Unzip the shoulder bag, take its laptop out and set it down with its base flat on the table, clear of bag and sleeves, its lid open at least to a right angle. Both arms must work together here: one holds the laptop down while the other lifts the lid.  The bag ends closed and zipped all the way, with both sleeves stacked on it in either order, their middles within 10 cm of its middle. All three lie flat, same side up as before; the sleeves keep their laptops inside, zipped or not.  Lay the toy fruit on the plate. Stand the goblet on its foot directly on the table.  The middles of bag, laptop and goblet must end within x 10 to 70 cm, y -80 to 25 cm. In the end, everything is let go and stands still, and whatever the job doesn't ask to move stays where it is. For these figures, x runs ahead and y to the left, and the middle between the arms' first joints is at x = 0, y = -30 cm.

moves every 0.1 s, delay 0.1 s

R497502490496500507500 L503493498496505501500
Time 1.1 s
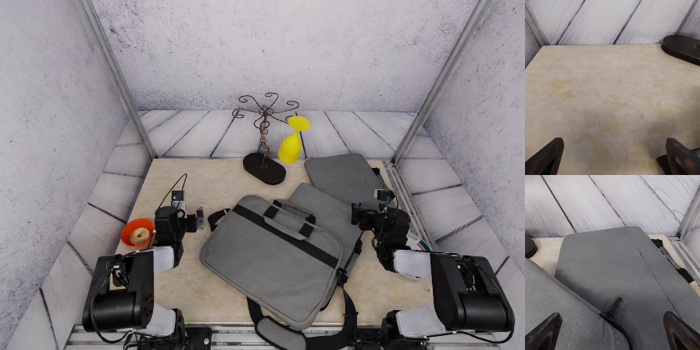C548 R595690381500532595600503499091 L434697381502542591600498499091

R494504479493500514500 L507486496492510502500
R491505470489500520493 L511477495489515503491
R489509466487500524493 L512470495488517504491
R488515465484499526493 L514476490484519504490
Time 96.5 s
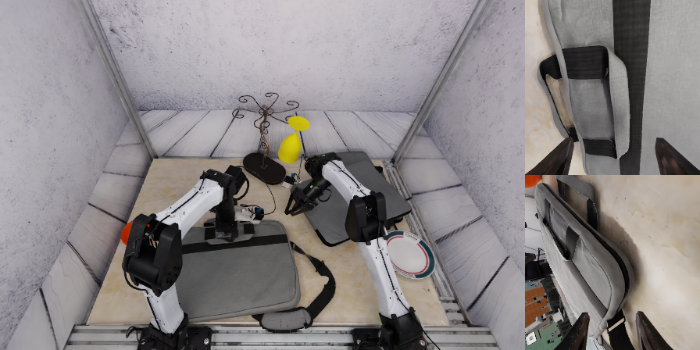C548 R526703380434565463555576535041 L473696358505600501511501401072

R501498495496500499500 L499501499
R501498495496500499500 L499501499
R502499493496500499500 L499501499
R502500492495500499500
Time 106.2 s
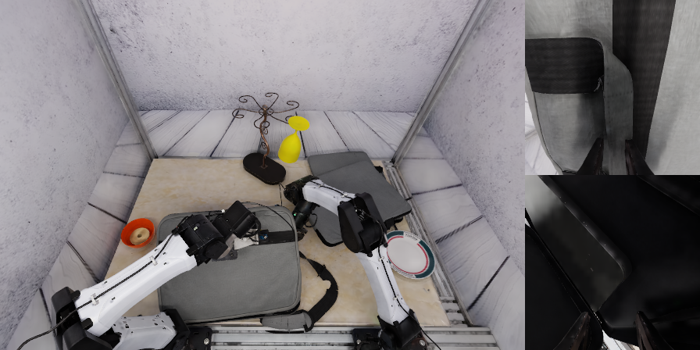C548 R517711351450565443561573530041 L474672340498583556510555417017

R486502526515502508500
R487502524515502508500
R488501522514501508500
R489500520513501507500
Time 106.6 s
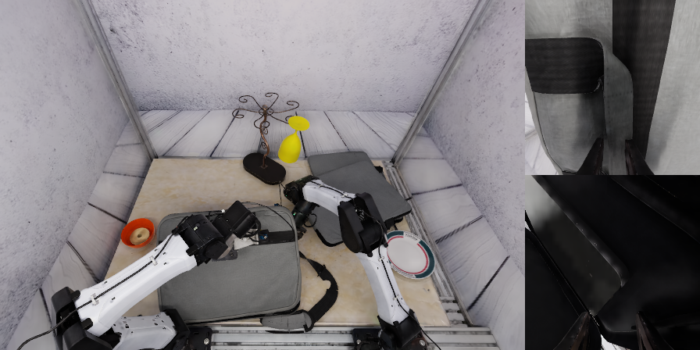C548 R516712353449567446561573532041 L474672340498583556510555417017

R490499518511500506500
R492501514508500505500
R495502510506500504500
R496501508504500503500
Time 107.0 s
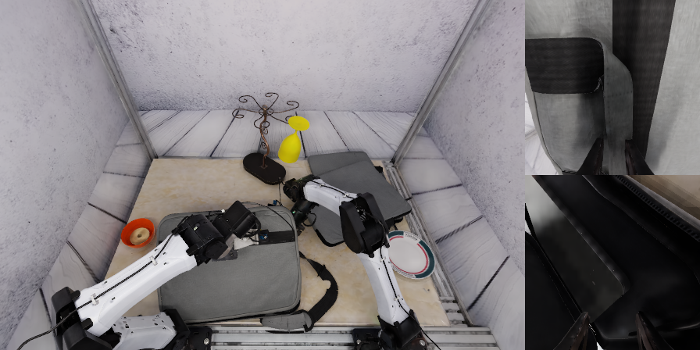C548 R514712356446568451558573537041 L474672340498583556510555417017

R498501505503500502500
R499500502
hold
hold
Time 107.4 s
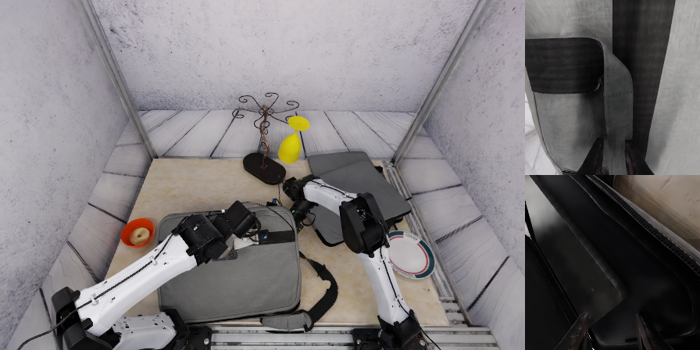C548 R513712358444569454557572539041 L474672340498583556510555417017

hold
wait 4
R495506498501500500500
R489512497503499501500
R486513496503500501500
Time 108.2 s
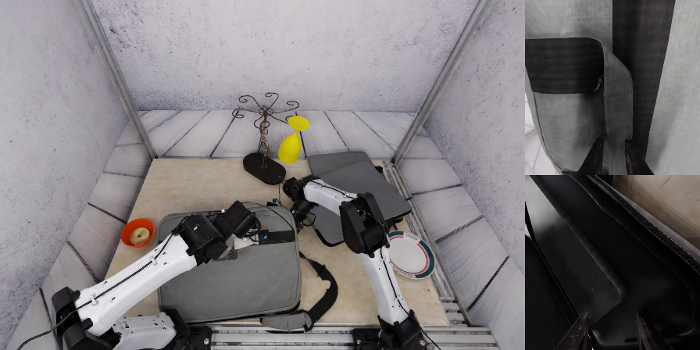C548 R513713357444569454557572540041 L474672340498583556510555417017

R484512495503500501500
R483509493
R483508492
R482508491
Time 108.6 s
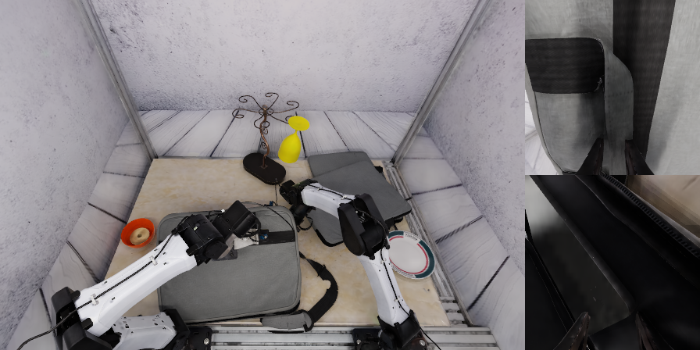C548 R510714356443569456556572541041 L474671340498583556510556418017

R481508489
R477507486
R474507483
R477507484499497502500
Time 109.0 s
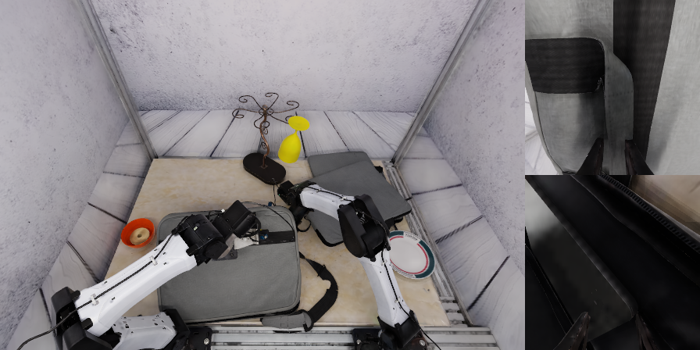C548 R508715355444571458558570541041 L474671340499583556510556418017

R478506483498497502500
R480505483498498502500
R480506483497498502500
R479506481497498502500
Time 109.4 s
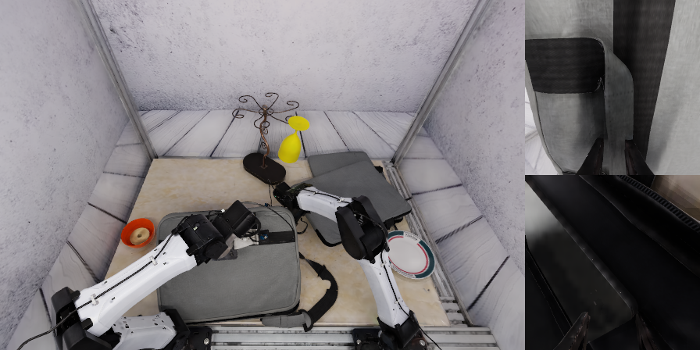C548 R505715353444572459558570542041 L474671340499583556509556417017

R479505481497497502500
R479506480497497502500
R479506480497497502500
R479506480497496502500
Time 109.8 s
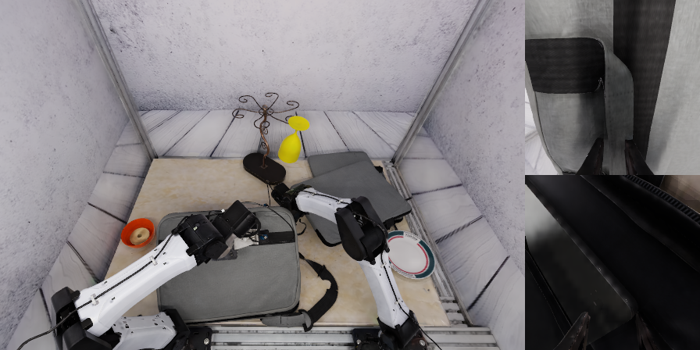C548 R504715353444572459559570541041 L474671340498583556509556417017

R480506481498496502500
R480506481498495502500
R481506481498495503500
R481505480498495503500
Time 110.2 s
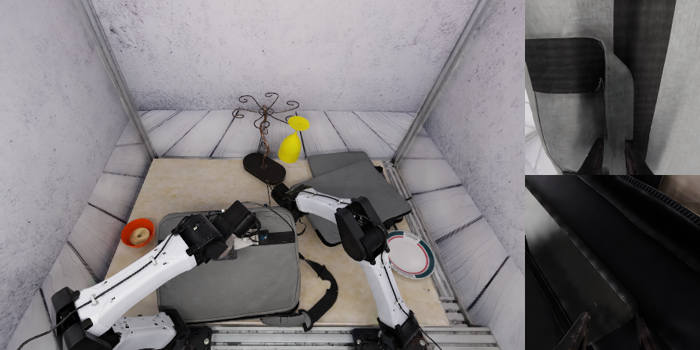C548 R503715353444572459560570540041 L474671340498583555509555417017

R483506481498495502500
R486506484498496502500
R489506487498496501500 L501500503
R492506489498497500500 L502499504
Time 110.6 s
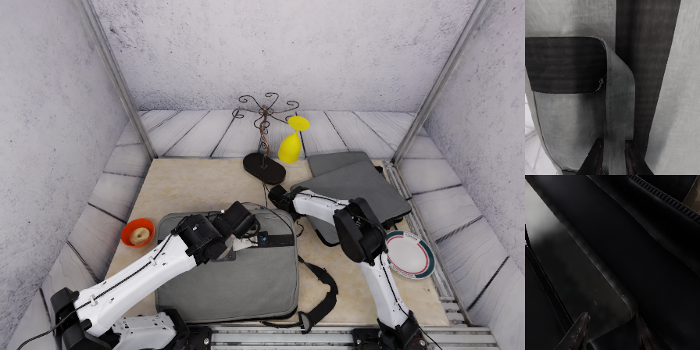C548 R500714350443570458557571541041 L473672339497584554508554416017

R495507492 L503499505502499498490
R497507494 L504499506503499497490
R499507495 L504498506503499497490
R499507496 L504498506503499497490
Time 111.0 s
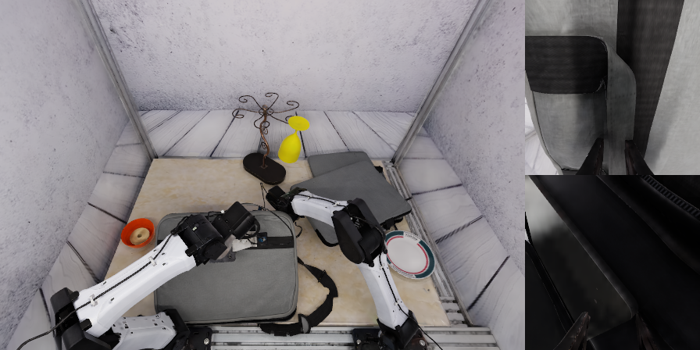C548 R499714349443570457556572541041 L473672339497584553508553416017

R499507497 L504498506503499497490
R499507497 L504498506503499497490
R499507497 L504498506503499498490
R499507497 L504498505503499498490
R500506498 L504498505502499498490
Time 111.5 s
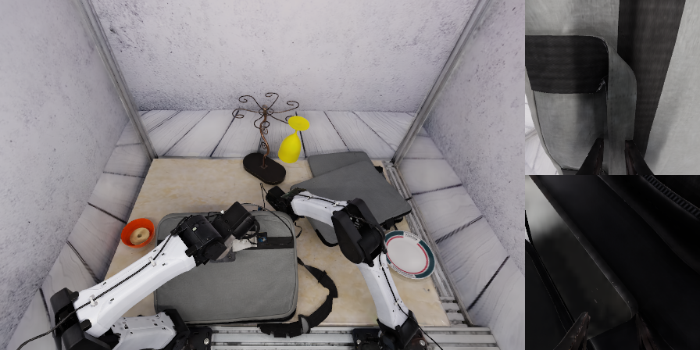C548 R499714349442569457556572541041 L473672339497584554508554416017

R500506498 L504498505502499498490
R500506498 L503498505502499498490
R500506498 L503497505502499498490
R500506498 L503498504
R500506498 L503497504
R500506498 L503497504
R500506498 L504497504
R500506498 L504497504
R500505499 L503497504
R500505499 L503497504
R500506499 L503497504
R500506499 L503497504
R500505499 L503497504
R500505499 L503497504
R498505500 L503497504
R496505502 L503497504
R494506503 L504497504
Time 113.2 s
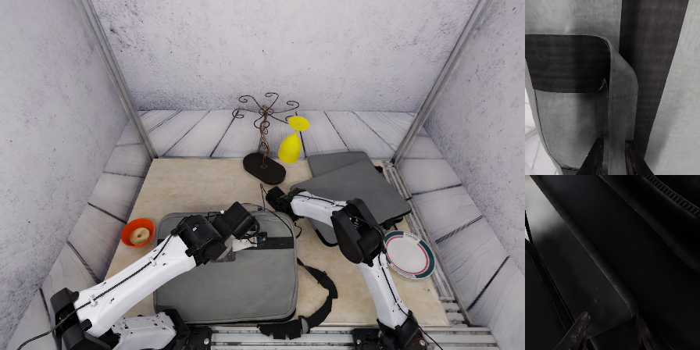C548 R498714349442569456556573541041 L473672339497584554509554416017

R493506503 L504497504
R495506502501500498460 L504497503
R497506502501500498460 L504497503
R495500499500499501481 L504496503
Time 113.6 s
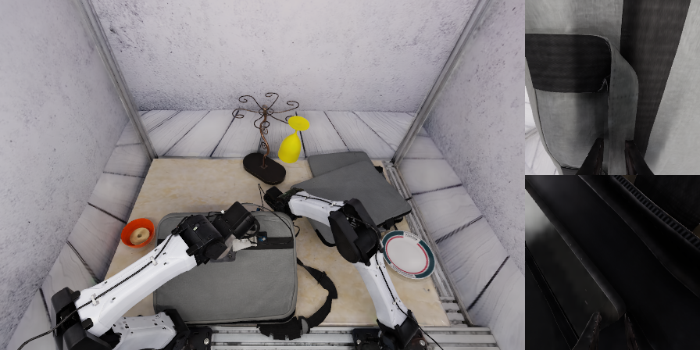C548 R498716350445571456558570541018 L473673339496584554509554416017

R494497498500499502486 L504496502502501498490
R494497498500499502486 L504496502
R494497498500499502486 L504496502
R494497498 L504496502
R494497498 L504496502
R494497498 L504496502
R494497498 L504496502
R494497498 L504496502
R494497498 L504496502
R494497498 L504496502
R494497498 L504496502
R494497498 L504496502
R494497498 L504496502
R494497498 L504496502
R494497498 L504496502
R494497498 L504496502
R493491498 L504496502
R493486497 L504496502
R492481497 L504496502
R491475497 L504496502
R490474497499499504506 L504496502
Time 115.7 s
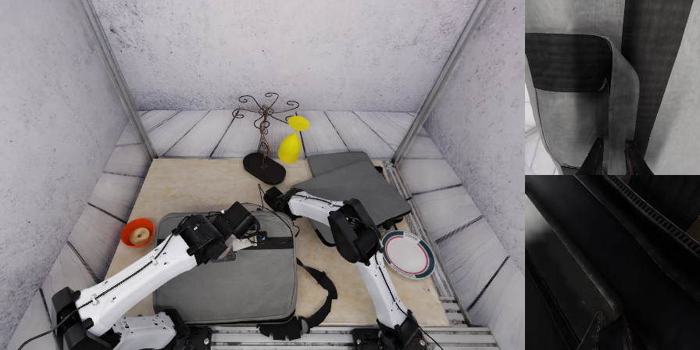C548 R498717350445571457559570541015 L473673339496584554510554416017

R488473496498499505500 L504496502
R487472495497499507514 L505496502502502498490
R486471493496499509506 L505496502502502498490
R485466493492499514500 L505496502502502498490
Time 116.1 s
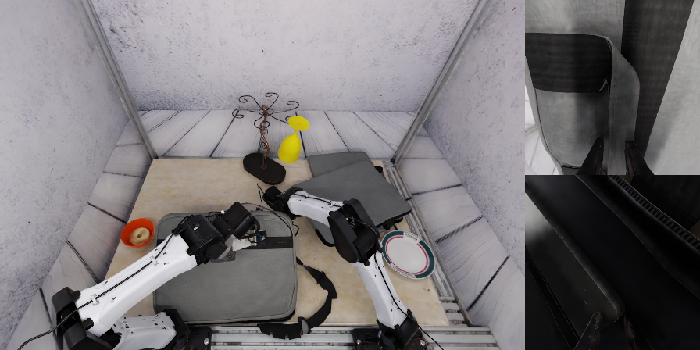C548 R497715350445571456558571540026 L472673339496584554511554417017

R486463494488499519500 L506497502502502498490
R484456493484499525500 L506496502502502498490
R483450492479500531500 L506496502501503498490
R480445490475500536500 L506497502501503498490
